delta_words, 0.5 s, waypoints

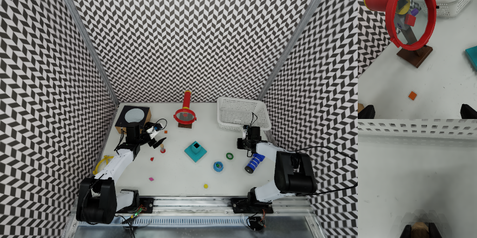R 404 850 466, 5 85 52, 100 0 -10, 19. L -112 708 465, 64 42 65, 54 35 -76, 93. Camera 881, 0 79 62, 100 0 0

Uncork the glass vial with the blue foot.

R left 4 away 2 ccw 1 open 20 L right 0
